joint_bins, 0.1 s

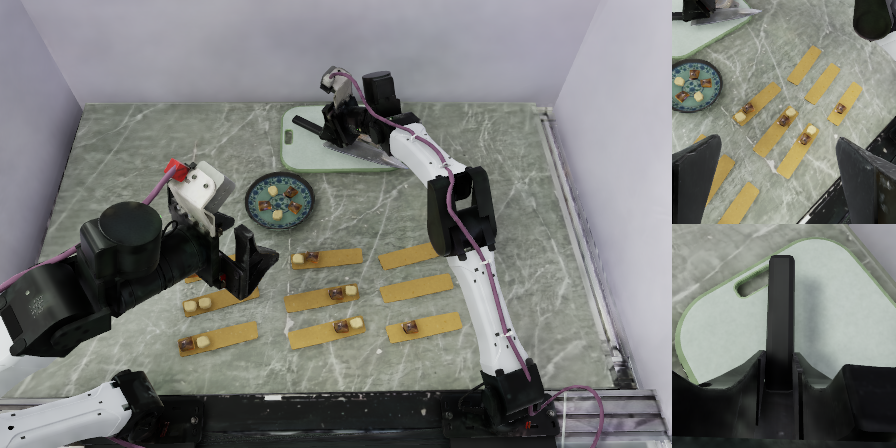R joints 19 154 132 -12 -33 -20, 612 -11 58, 48 74 -46, 84 -55 0, 21. L joints -54 47 69 -41 -9 -11, 167 99 351, 67 -67 -32, -67 -73 13, 88. Camera -179 6 955, 52 -3 -85, -2 -100 3

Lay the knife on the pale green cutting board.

128 129 127 130 128 128 26 128 128 128 128 128 128 255
